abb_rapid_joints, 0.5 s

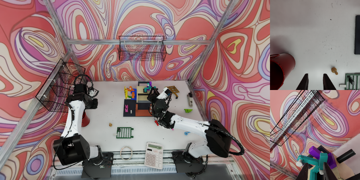R joints 49 84 48 40 49 43, 366 -82 303, 100 -1 4, 2 -69 -72, 23. L joints 12 79 74 -62 7 11, 309 347 201, 41 -5 -91, 0 -100 5, 22. Camera -123 65 890, 64 -2 -77, -2 -100 1
T_ROB_R: MoveAbsJ [49.3,84.4,48.4,40.5,49.0,43.1], vmax, fine, tool0;
T_ROB_R: g_MoveTo 23.3;
T_ROB_L: MoveAbsJ [12.5,78.6,73.8,-61.5,7.0,10.8], vmax, fine, tool0;
T_ROB_L: g_MoveTo 22.4;

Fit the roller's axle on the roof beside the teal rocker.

T_ROB_R: MoveAbsJ [52.1,81.9,44.6,39.7,51.8,43.3], vmax, fine, tool0;
T_ROB_L: g_MoveTo 23.1;
